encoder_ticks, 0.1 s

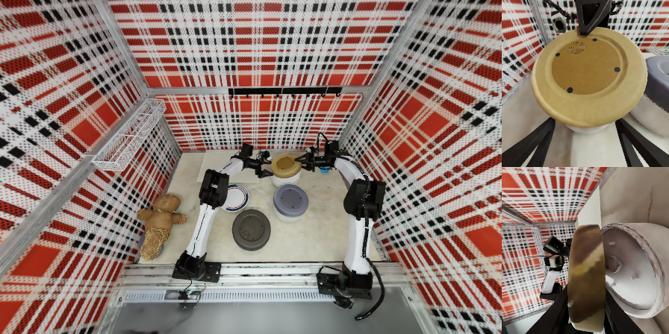R joints 1 138 120 -45 -67 30, 531 -147 160, 18 92 -34, -8 -33 -94, 35. L joints -17 145 118 -20 61 44, 522 -3 101, 7 -93 -36, -100 -7 0, 85. Camera -49 62 796, 64 6 -77, 8 -100 -1
2057,3615,3411,1536,1281,2384,35,1858,3702,3389,1817,2743,2546,85

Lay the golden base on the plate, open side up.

2059,3612,3435,1507,1280,2380,0,1850,3669,3362,1821,2744,2542,86
